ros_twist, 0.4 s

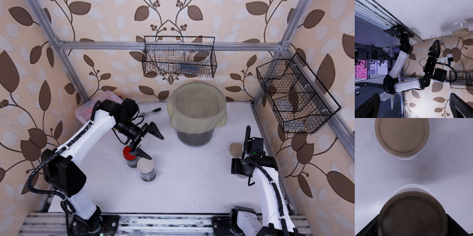R 209 -350 114, 32 -10 -94, -19 -98 4, 77. L 229 39 275, -36 -80 -48, 90 -43 5, 92. Camera -131 -54 895, 64 1 -77, 1 -100 0

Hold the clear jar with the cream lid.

right_twist: {linear: {x: -0.007, y: -0.015, z: -0.055}, angular: {x: 0.00, y: 0.00, z: -0.05}}
right_gripper: {position: 0.066}
left_twist: {linear: {x: 0.001, y: 0.000, z: 0.001}, angular: {x: -0.01, y: 0.02, z: 0.01}}
left_gripper: {position: 0.093}
